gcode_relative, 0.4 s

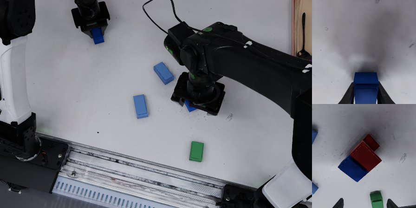R 196 -94 85, -3 -5 -100, -15 -99 5, 63. L 404 262 20, -1 0 -100, 54 -84 -1, 31. Camera -97 -71 720, 40 11 -91, 25 -97 -1

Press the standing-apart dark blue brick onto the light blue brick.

T1 G91 G1 X-10.0 Y-2.7 Z0.3 A0.3 B0.3 C11.5 S64.4
T2 G91 G1 X-1.4 Y-4.9 Z38.5 A0.0 B0.1 C0.0 S16.7
